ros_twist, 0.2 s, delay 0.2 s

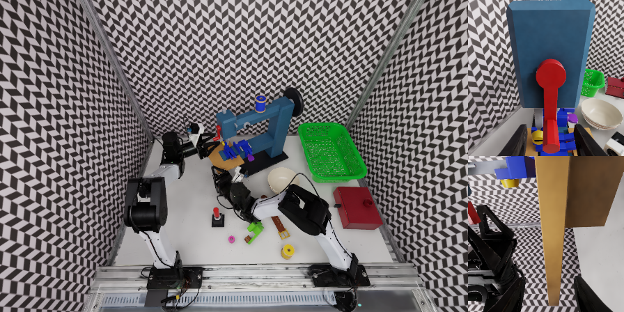R 376 164 156, 81 58 1, 0 2 -100, 56. L 470 158 266, 45 -89 0, -89 -45 0, 46. Camera -120 72 884, 63 1 -78, -1 -100 -2

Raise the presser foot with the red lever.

right_twist: {linear: {x: 0.002, y: 0.002, z: 0.002}, angular: {x: 0.01, y: -0.01, z: 0.01}}
right_gripper: {position: 0.055}
left_twist: {linear: {x: 0.000, y: 0.000, z: 0.002}, angular: {x: 0.00, y: 0.00, z: 0.00}}
left_gripper: {position: 0.045}
